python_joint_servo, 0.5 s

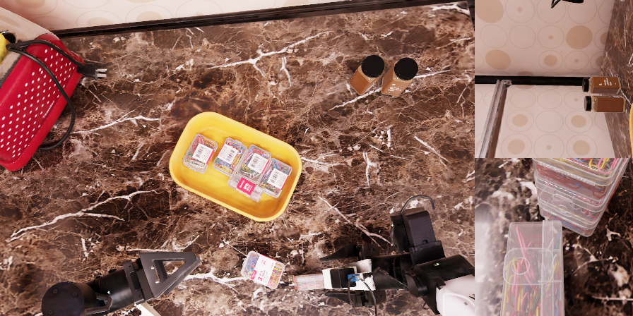R joints 13 82 28 -26 -50 -77, 188 -147 52, 1 78 -62, 100 -1 -1, 55. L joints -15 76 16 57 61 92, 241 95 199, 26 -96 -2, -2 1 -100, 83. Camera 232 16 951, 22 -2 -98, -11 -99 -1
right.servo_j([0.229, 1.436, 0.487, -0.446, -0.876, -1.342])
right.gripper.move(0.055)
left.servo_j([-0.255, 1.321, 0.275, 0.991, 1.068, 1.605])
left.gripper.move(0.083)

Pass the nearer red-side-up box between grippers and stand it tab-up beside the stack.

right.servo_j([0.049, 1.358, 0.685, -0.984, -0.901, -1.680])
right.gripper.move(0.056)
left.gripper.move(0.084)
